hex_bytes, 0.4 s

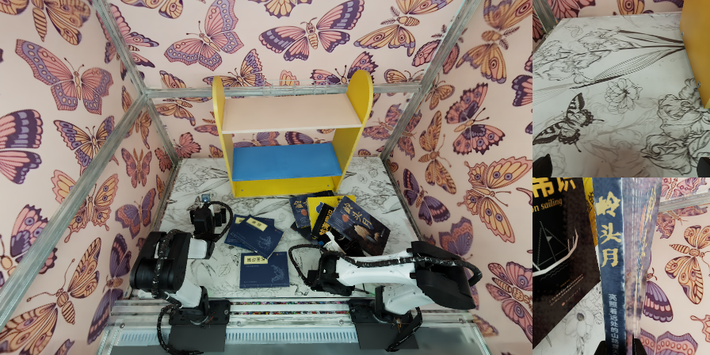R 291 735 310, 48 30 82, 35 -93 13, 14. L -255 804 498, -16 40 90, 99 11 13, 94. Camera 883, -1 77 64, 100 2 0

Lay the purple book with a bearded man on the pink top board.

7FE7FB8037EC7F77E7FFF800800800800800800000
